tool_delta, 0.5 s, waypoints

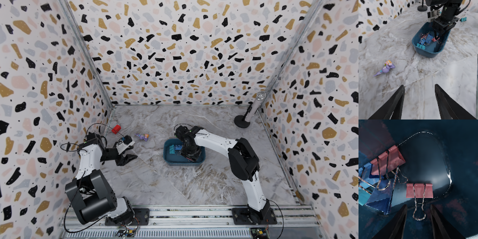R 76 848 412, 0 100 0, 88 0 -47, 41. L -225 737 387, 70 59 40, 50 0 -87, 59. Camera 891, 1 77 64, 100 -2 0

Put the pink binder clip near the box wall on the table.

R499501500499500500459 L500500500500500500501
